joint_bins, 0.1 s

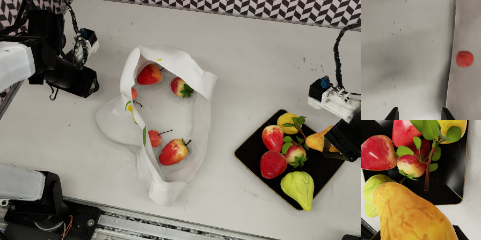R joints 6 70 61 -72 -9 -45, 216 -256 146, 11 14 -98, 78 -63 0, 56. L joints 8 75 46 -34 10 18, 304 314 91, 46 -13 -88, -23 -97 2, 39. Camera -129 -12 690, 53 11 -84, 20 -98 -1

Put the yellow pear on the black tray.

124 132 126 132 127 126 141 124 127 125 130 126 125 111
